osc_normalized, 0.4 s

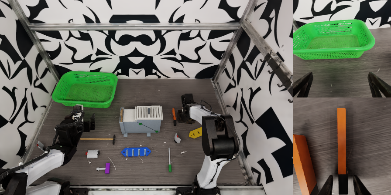R 398 -292 20, 34 -6 -94, -16 -99 1, 31. L 356 259 141, 95 -1 -31, -4 -99 -10, 90. Camera -108 -57 884, 62 -1 -79, -1 -100 1

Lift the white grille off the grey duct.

[-0.030, 0.021, 0.152, 0.000, 0.000, 0.000, 0.28, 0.000, 0.000, 0.000, 0.000, 0.000, 0.000, -1.00]
